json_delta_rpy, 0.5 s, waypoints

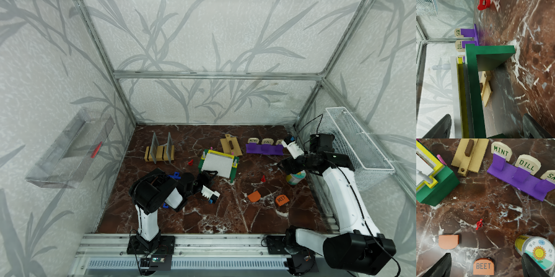R 290 -293 232, 51 25 -82, 44 -90 0, 72. L 295 27 71, 55 -79 -26, -18 19 -96, 75. Camera -115 62 886, 64 -1 -77, 0 -100 1

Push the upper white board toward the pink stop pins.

{"right": {"position": {"x": 0.2, "y": 0.0, "z": 0.3}}, "left": {"position": {"x": 11.8, "y": -4.0, "z": 8.0}, "rotation": {"roll": 2.2, "pitch": -1.1, "yaw": 27.5}}}
